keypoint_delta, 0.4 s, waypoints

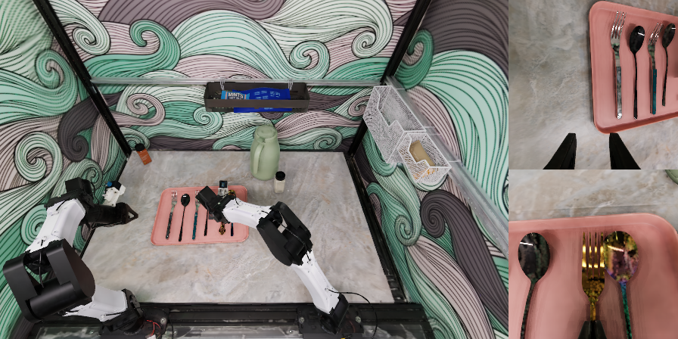R -119 857 505, -6 83 56, 100 6 1, 6. L -432 750 412, 32 86 39, 94 -35 1, 32. Camera 877, 1 76 65, 100 -1 0

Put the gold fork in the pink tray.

R491497497497497503486497504 L500500500504499500496502500
